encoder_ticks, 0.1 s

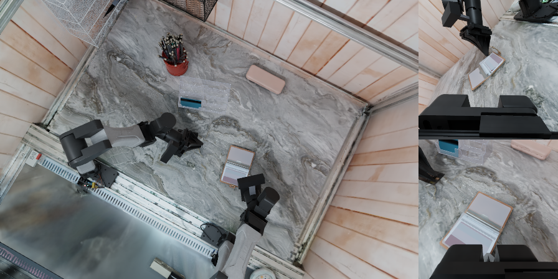R joints -6 64 21 -11 -31 -37, 238 -266 22, 56 46 -69, 65 -76 2, 0. L joints -36 109 41 36 49 66, 286 -30 40, 1 -94 -34, -75 22 -62, 13. Camera 188 -124 1182, 12 6 -99, 47 -88 0
1976,2771,2285,1923,1696,1632,0,1638,3284,2519,2454,2606,2799,13

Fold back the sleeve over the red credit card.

1979,2772,2286,1902,1705,1642,0,1575,3273,2558,2395,2535,2889,13
